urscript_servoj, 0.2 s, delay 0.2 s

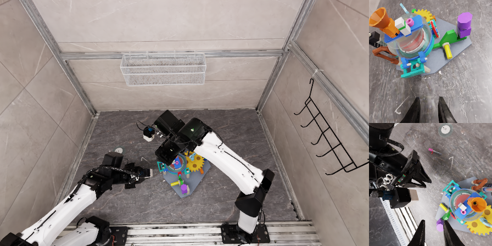R joints 52 103 118 -77 -11 -4, 225 40 294, 12 49 -86, 86 -49 -16, 24. L joints -21 58 34 -28 30 60, 220 126 136, 32 -68 -66, -93 -10 -35, 22. Camera -104 -50 896, 64 0 -77, -2 -100 -1
servoj([0.9028, 1.7972, 2.0621, -1.3421, -0.1894, -0.0618]) # right
rq_move(188) # right
servoj([-0.3579, 1.0127, 0.5984, -0.4841, 0.5315, 1.0550]) # left
rq_move(195) # left

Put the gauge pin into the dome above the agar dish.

servoj([0.9266, 1.8330, 2.1169, -1.3792, -0.1366, -0.0333]) # right
servoj([-0.2231, 1.1318, 0.7698, -0.8317, 0.3940, 1.0477]) # left
rq_move(193) # left
